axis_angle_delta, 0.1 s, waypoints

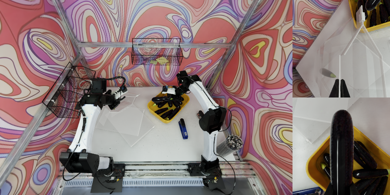R 419 -103 209, 10 51 -85, 99 -7 8, 20. L 341 241 300, 59 -34 -73, -75 -58 -33, 1. Camera -137 73 892, 64 -1 -77, -1 -100 0

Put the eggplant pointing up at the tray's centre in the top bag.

right position: -8.0 4.1 9.0; rotation: 0.27 0.46 -0.85 37.4; gripper: 1.8
left position: -0.1 0.0 -0.1; rotation: -0.35 0.87 -0.36 0.3; gripper: 0.1
